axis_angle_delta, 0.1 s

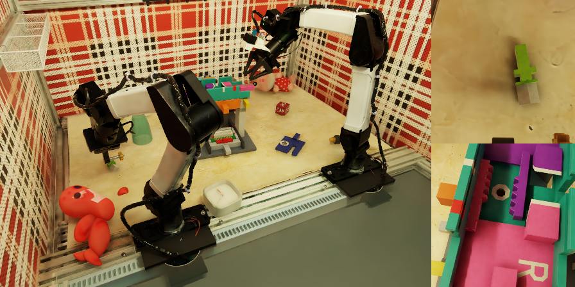R 317 -81 256, 4 73 -68, 100 2 7, 34. L 263 425 126, 56 15 -81, 18 -98 -6, 15. Camera -517 394 640, 75 -32 -58, -39 -92 0

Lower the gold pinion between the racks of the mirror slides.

right position: -0.2 0.1 0.3; rotation: 0.81 -0.08 0.59 1.9
left position: 0.2 -3.3 3.0; rotation: 0.56 -0.57 -0.61 15.0; gripper: 0.0
